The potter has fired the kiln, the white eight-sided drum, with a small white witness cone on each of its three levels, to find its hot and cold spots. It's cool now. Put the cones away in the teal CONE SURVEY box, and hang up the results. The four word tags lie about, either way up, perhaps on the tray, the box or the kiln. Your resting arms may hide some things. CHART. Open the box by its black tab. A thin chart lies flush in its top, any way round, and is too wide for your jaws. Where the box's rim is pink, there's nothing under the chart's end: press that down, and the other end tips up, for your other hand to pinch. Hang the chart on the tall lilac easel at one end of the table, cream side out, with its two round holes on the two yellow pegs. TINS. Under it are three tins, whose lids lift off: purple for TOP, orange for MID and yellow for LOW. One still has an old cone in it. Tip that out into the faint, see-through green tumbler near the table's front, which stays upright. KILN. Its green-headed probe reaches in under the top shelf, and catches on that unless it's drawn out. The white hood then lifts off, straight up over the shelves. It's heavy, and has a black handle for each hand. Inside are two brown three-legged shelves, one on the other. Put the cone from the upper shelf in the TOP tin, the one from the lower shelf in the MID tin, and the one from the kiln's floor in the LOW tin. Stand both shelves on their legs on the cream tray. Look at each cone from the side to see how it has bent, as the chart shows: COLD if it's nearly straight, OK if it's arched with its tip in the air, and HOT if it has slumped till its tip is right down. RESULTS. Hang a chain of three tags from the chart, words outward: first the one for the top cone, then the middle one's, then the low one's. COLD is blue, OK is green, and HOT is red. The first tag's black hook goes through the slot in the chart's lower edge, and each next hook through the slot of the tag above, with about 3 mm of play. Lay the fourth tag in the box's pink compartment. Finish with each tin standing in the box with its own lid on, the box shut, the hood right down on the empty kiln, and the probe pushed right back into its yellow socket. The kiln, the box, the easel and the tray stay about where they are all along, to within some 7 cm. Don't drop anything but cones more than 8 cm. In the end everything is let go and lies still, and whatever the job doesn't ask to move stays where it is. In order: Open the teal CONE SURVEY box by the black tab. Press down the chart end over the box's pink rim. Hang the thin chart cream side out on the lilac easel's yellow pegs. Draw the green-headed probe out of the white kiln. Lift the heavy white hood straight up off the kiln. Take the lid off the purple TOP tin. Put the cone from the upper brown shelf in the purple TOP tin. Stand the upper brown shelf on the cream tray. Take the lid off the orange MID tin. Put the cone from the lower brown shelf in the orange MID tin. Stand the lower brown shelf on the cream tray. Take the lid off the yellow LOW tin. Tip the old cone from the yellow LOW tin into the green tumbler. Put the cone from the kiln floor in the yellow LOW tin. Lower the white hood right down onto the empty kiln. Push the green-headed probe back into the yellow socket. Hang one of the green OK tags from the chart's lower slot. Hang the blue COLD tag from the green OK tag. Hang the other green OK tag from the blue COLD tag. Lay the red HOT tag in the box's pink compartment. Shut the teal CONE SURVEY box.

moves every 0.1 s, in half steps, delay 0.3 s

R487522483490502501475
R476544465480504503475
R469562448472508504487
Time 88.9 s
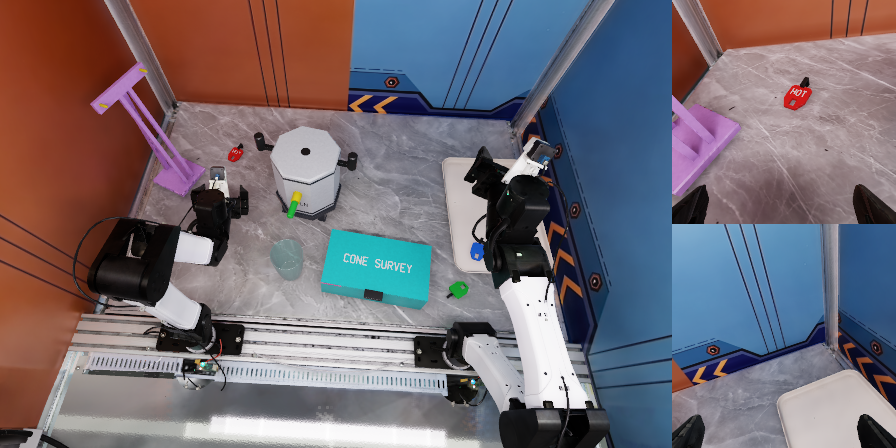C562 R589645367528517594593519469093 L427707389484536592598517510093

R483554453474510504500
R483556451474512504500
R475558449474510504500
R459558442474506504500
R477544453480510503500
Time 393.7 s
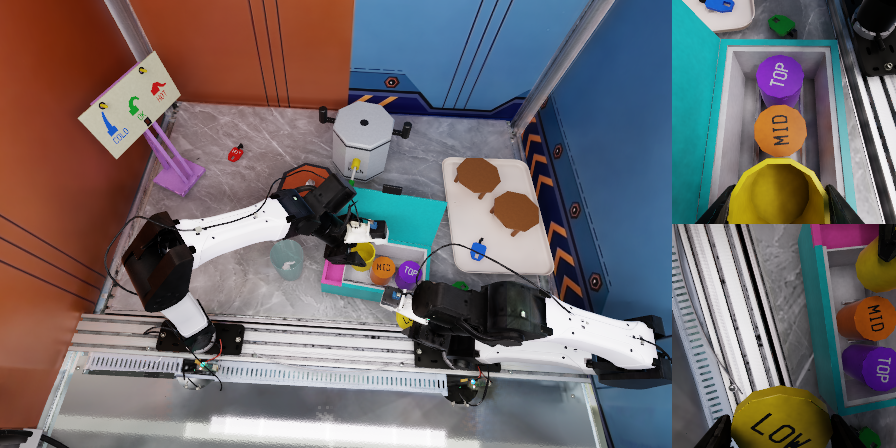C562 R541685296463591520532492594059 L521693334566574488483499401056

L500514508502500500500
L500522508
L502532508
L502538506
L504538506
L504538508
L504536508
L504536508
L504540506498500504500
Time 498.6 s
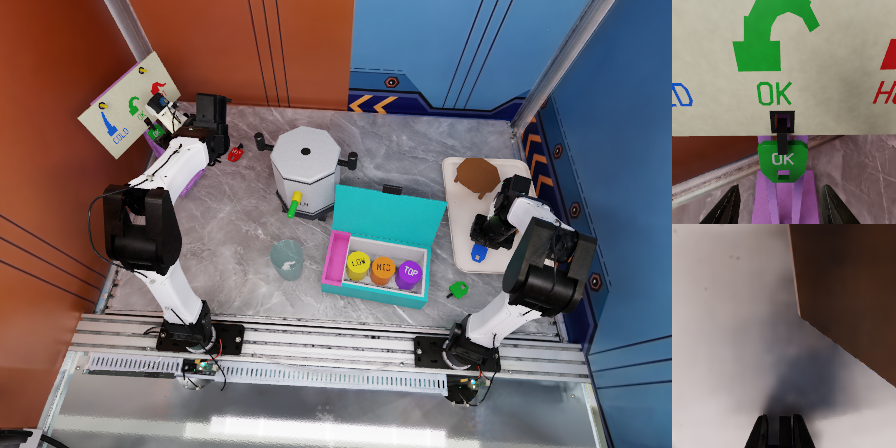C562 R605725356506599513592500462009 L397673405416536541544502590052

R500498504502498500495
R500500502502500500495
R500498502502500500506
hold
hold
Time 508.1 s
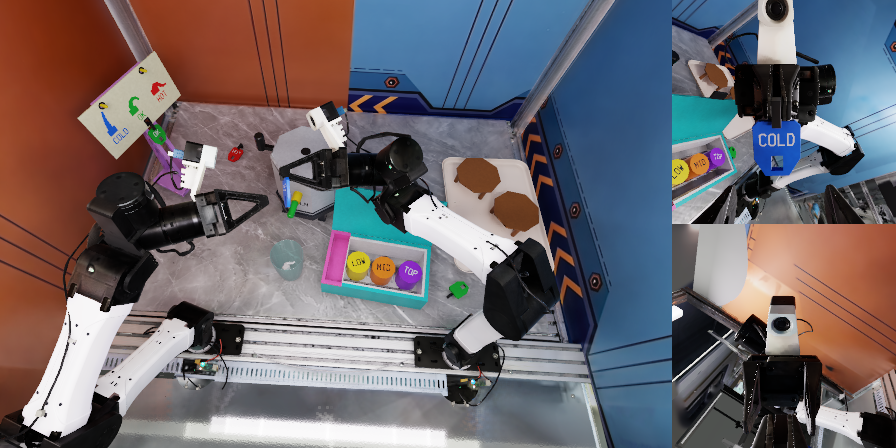C562 R479622341405478480471584545007 L475625329593510536527415454057

L521494517500498496500
L519494517
L515494517
L515496515500498498500
L515498515498500498500
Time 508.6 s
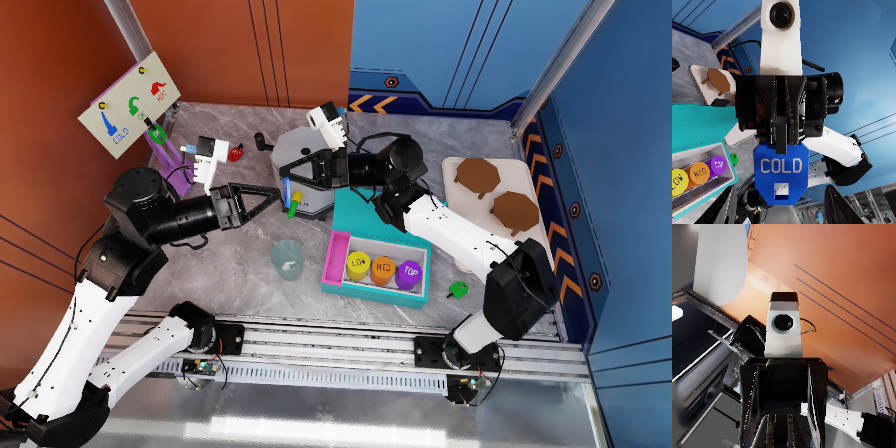C562 R479622341405478480471584545007 L479626332592511539529415455057

L517498515
L513496513
L509494510
L502490508
L502490508
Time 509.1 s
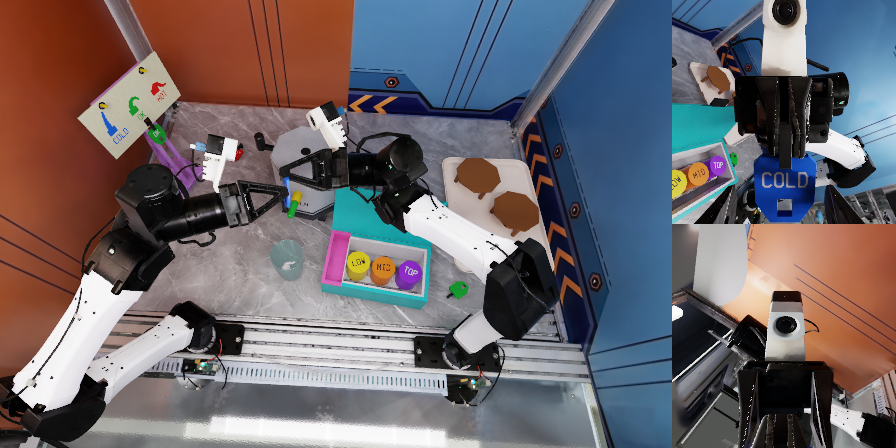C562 R479622341405478480471584545007 L481627333592513537529415456057

L502490508
L502492508
L502492506
L502496504
hold
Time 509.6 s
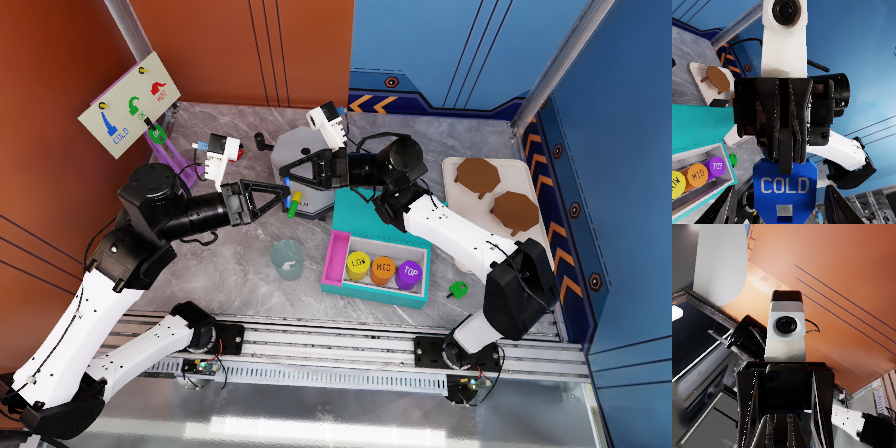C562 R479622341405478480471584545007 L482626334592512538529415456057

hold
hold
hold
hold
L500500500500500500495
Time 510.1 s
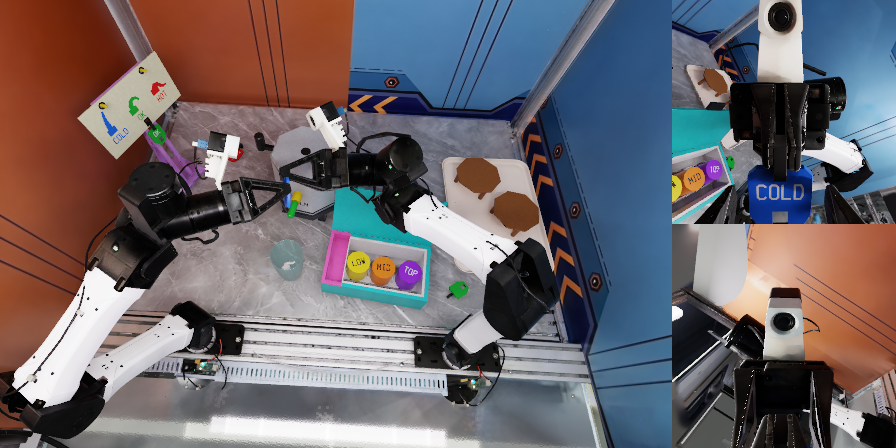C562 R479622341405478480471584545007 L482625334592511538528415456057

L500500500500500500495
L500500500500500500492
L500500500500500500492
L500500500500500500492
L500500500500500500492
L500500500500500500492
L500500500500500500492
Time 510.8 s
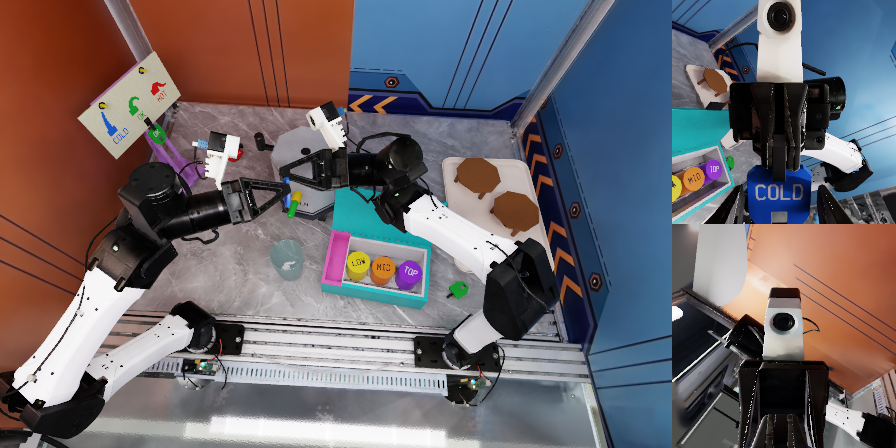C562 R479622341405478480471584545007 L482625334592511538528415456045

L500500500500500500492
L500500500500500500492
L500500500500500500495
L500500500500500500495
L500500500500500500506
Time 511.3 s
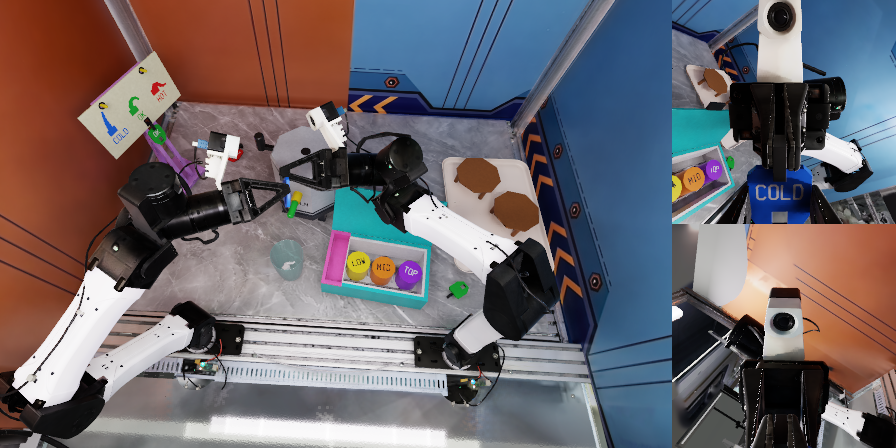C562 R479622341405478480471584545007 L482625334592511538528415456037

hold
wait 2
R500502500500500498519
R500500500500500500519
R500500500500500500513
hold
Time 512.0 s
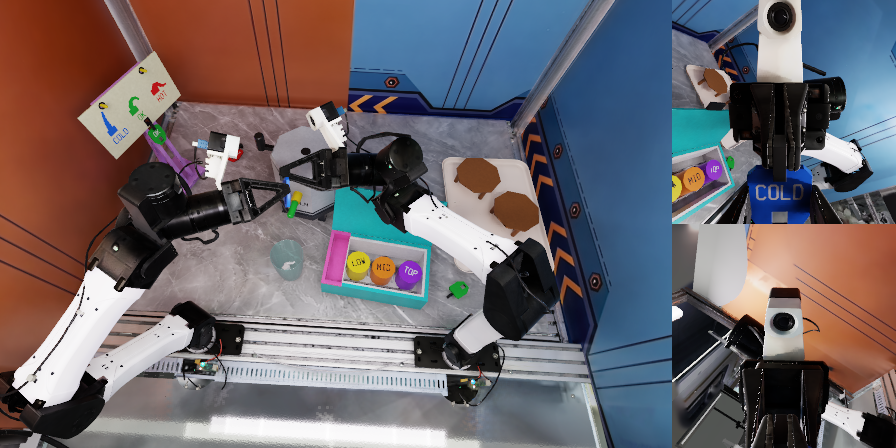C562 R479622341405478480471585545018 L482625334592511538528415456037

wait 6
R530506504 L478512495498494506500
R559514509502498498500 L453522491495490510500
R577530517494506492500 L438528502495476516500
R588540525487514485500 L435532512497466520500
R565524508489512489500 L456524509499474518500
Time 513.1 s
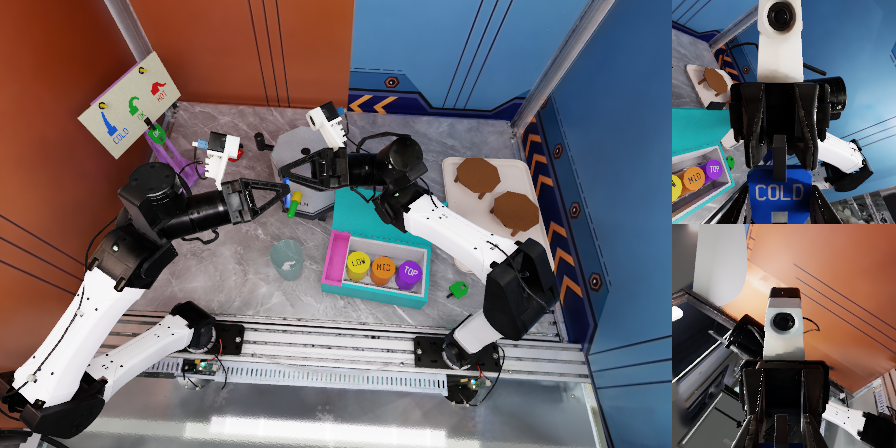C562 R481622341405478480471584545025 L480627335591512540530414458037

R562528506485514485507 L459524520499472520500
R565544514481518481507 L456524529499468520500
R570558524477522477500 L454518531503466520500
R576562526475524477500 L450518535503464520500
R575566520475524477500 L450518539503464520500
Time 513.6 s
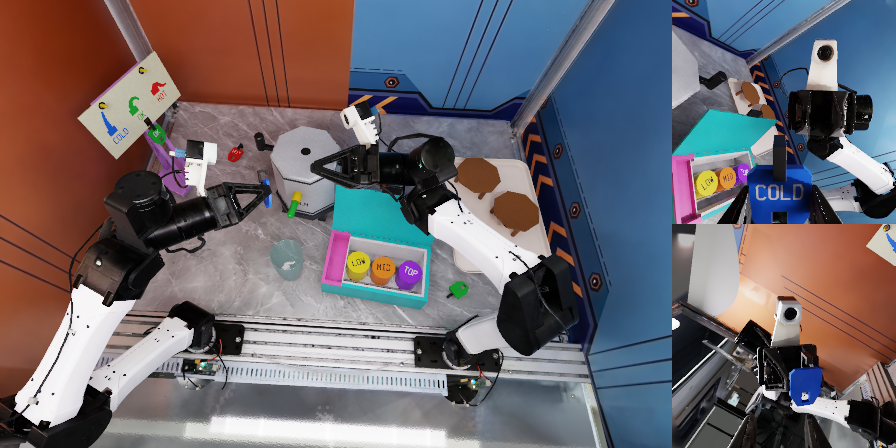C562 R495626346402483491481589542031 L471632338581521555545417466037

R575570518473522478500 L450520541503464520500
R577570515473524480500 L449526545501464522500
R579572515473524480500 L449534551499462524500
R575572512473522480500 L451540551497464524500
R577570513473524482500 L451546553495464524500
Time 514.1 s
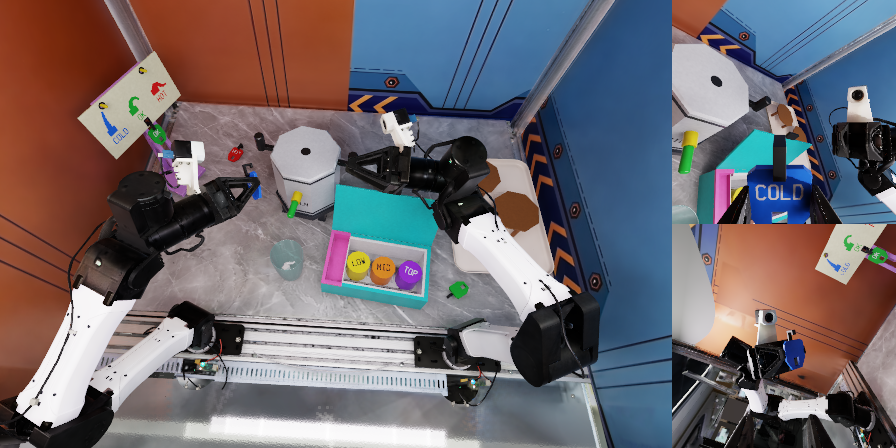C562 R511632352401494511498594534031 L464636345565528571559423476037

R577570513473524482500 L447548553496462526500
R575566512475524483500 L449542551495464524500
R575562512475526483500 L447538551497464524500
R577556511477526483500 L445534551497462524500
R573546512481526483500 L447530549499464522500
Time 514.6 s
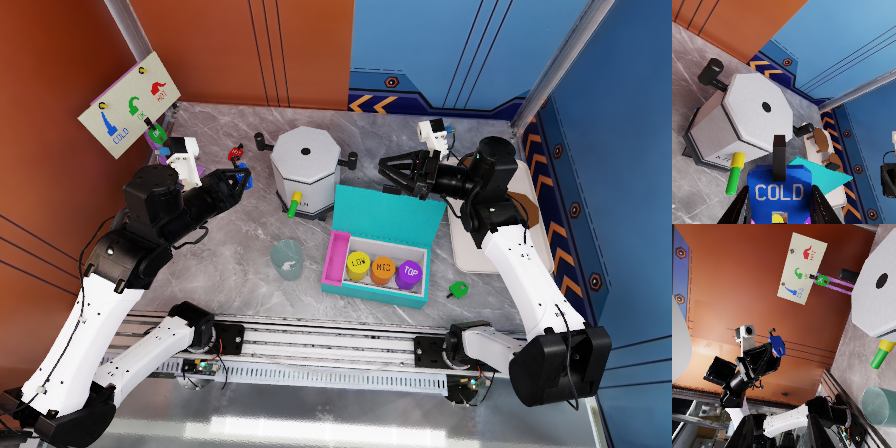C562 R527640357405506531513597520031 L457643355545537581572431492037

R577538513483526481500 L445528549499464524500
R577538511483526481500 L443528551501462524500
R573538510483524481500 L445522547501464522500
R575548508479524481500 L443524547501464524500
R576554505477526479500 L439524548501462524500
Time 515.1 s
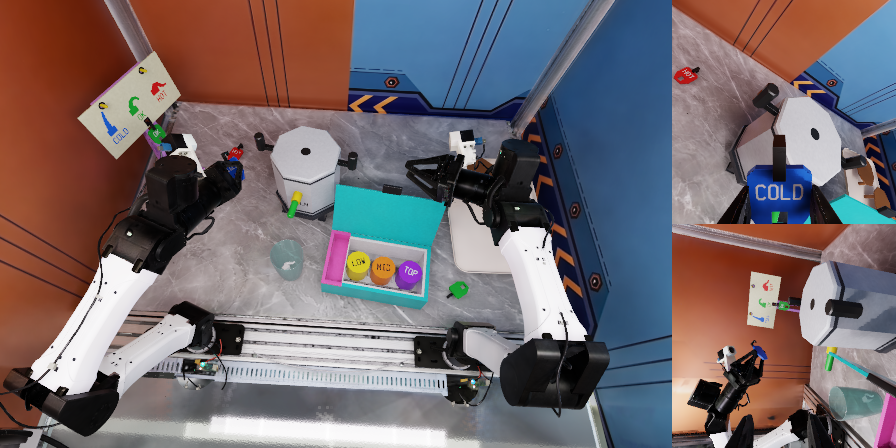C562 R542647362414520547526596506031 L449651364522545587580441511037

R572550504477524481500 L442524543501464524500
R572552498477522479500 L440522542501464524500
R574554494475522477500 L438522544501462524500
R568552492475518479500 L440522538499464522500
R565558482471516478500 L438526538499462524500
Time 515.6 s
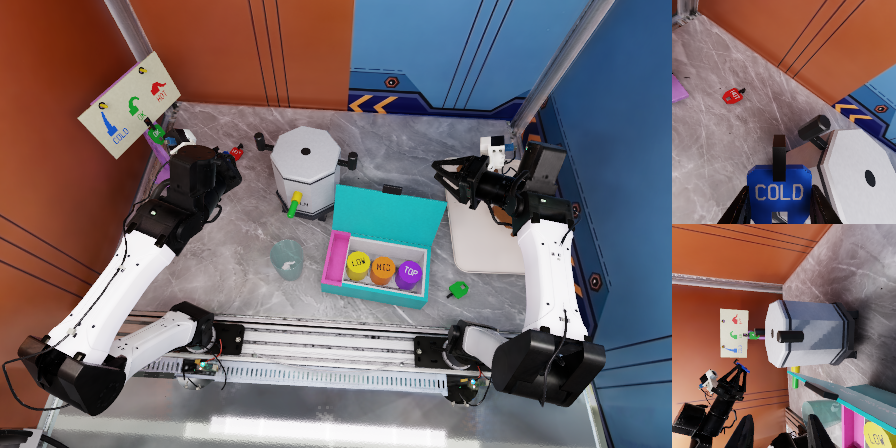C562 R557653365427536559537592490031 L442658374498549587583453529037

R565564474467516476500 L434528540500460526500
R554558471471514480500 L440524534499464524500
R554562463467512480500 L436528534498460526500
R553566455463512478500 L432528534498458528500
R544556459467510484500 L438520528499464524500
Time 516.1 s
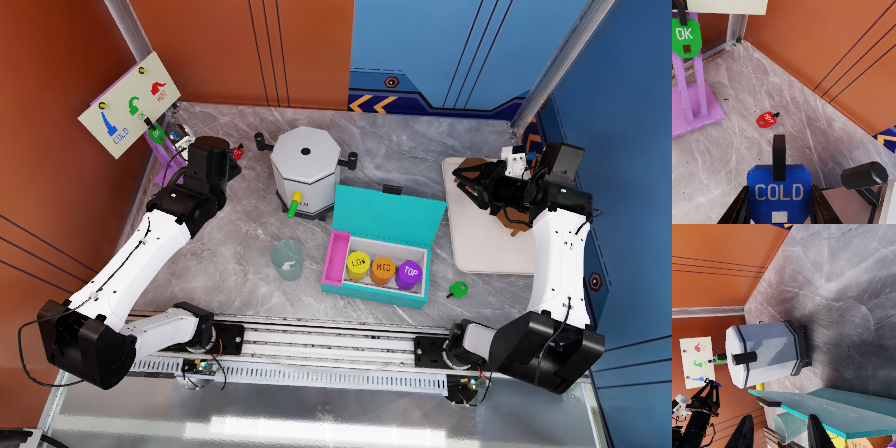C562 R572663364444556561548582469031 L433666384472549583581465548037

R537564450463510484500 L434520528500462526500
R533568442459510482500 L430514530502458528500
R527560448465508486500 L439512524501464524500
R520568439461508486500 L437512526500462526500
R514576427457508487500 L434502528504460528500
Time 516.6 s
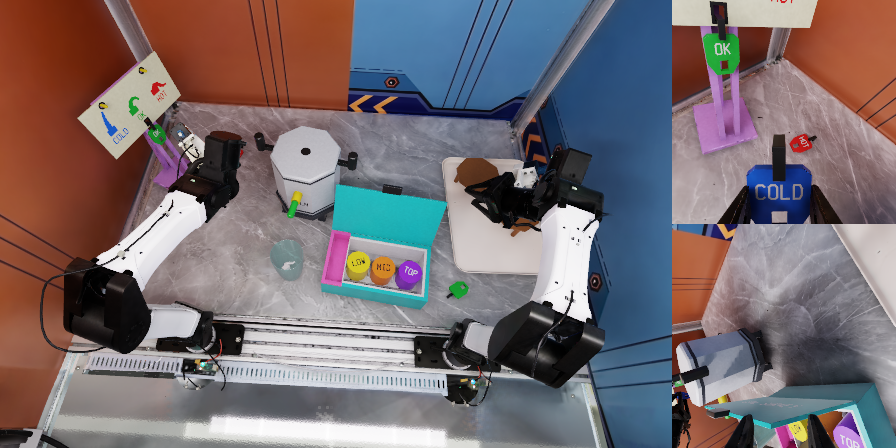C562 R580671358456572554555569452031 L424674390451546574574477563037

R506574430459506490500 L439496526503464524500
R499576422457508491500 L437502526502464526500
R497574418457510489500 L437500526502462526500
R493570420459510490500 L439498526502464526500
R489572417459510490500 L437504524497468524500
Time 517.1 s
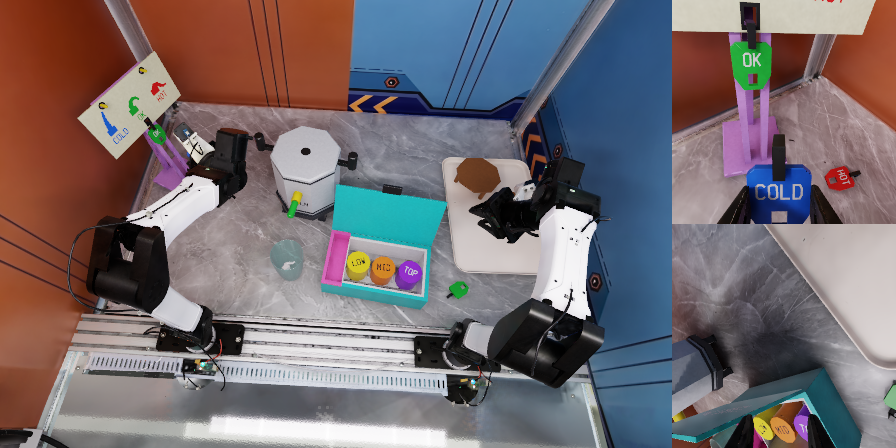C562 R585682350468585541558552438032 L415682396432540562563488577037

R487576413457512489500 L435506520495472522500
R485576411457514491500 L435506522495474520500
R485578411457514491500 L453498515495482516500
R487576415459514490500 L472490506495488512500
R485574419461512490500 L486482499496492508500
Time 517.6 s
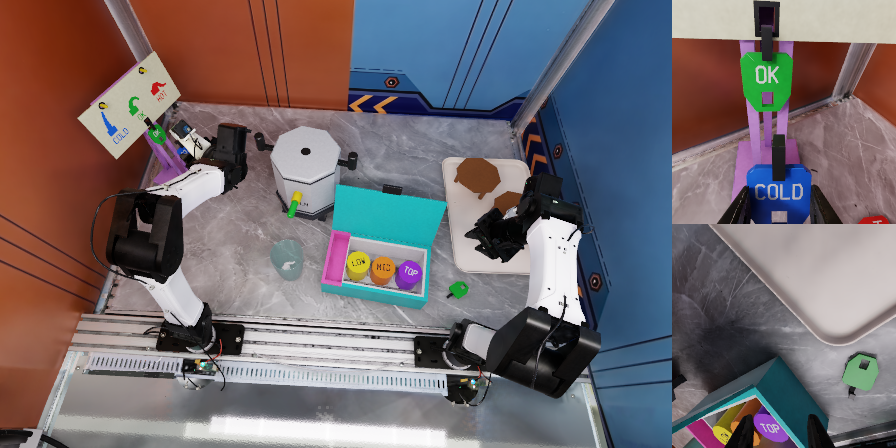C562 R583695338479595522560530426032 L404687403418532548550496587037

R488554437470510494500 L488480497496492508500
R493544444474508496500 L488486495496492508500
R493540448476508495500 L488488495494494508500
R489542445474506498500 L490492495494494506500
R489540445476504499500 L492498494494496504500
